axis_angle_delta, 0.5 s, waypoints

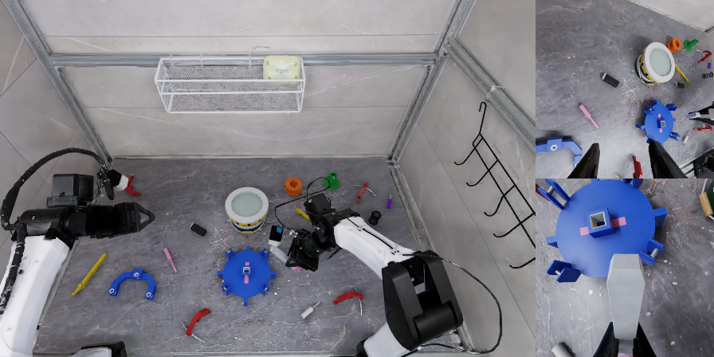R 261 -124 84, 0 52 -85, 97 -21 -13, 14. L 298 251 249, 53 -42 -74, -9 -89 44, 44. Camera -120 -51 885, 65 -1 -76, -2 -100 0

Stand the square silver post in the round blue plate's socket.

right position: -0.5 7.8 3.4; rotation: 0.94 -0.30 0.19 30.6; gripper: 0.0
left position: 0.0 0.0 0.0; rotation: 0.24 -0.84 -0.49 0.1; gripper: 4.3
